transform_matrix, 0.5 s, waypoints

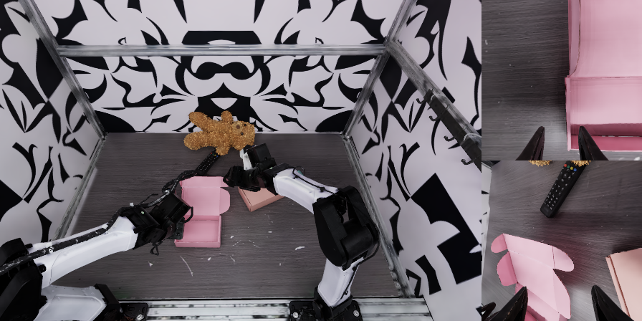R 394 -43 129, 39 57 -72, 16 -81 -56, 65. L 247 157 91, 48 4 -88, -4 -100 -6, 36. Camera -120 -52 878, 63 -2 -78, -1 -100 1
right matrix: 0.907 0.157 0.390 0.394 -0.106 -0.812 0.574 -0.043 0.407 -0.562 -0.720 0.129; gripper: 0.065
left matrix: 0.878 -0.041 0.477 0.247 -0.066 -0.997 0.036 0.157 0.474 -0.063 -0.878 0.091; gripper: 0.036

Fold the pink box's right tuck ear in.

right matrix: 0.910 0.190 0.370 0.396 -0.089 -0.780 0.620 -0.032 0.406 -0.596 -0.693 0.127; gripper: 0.066
left matrix: 0.864 -0.030 0.502 0.248 -0.044 -0.999 0.016 0.155 0.501 -0.036 -0.865 0.095
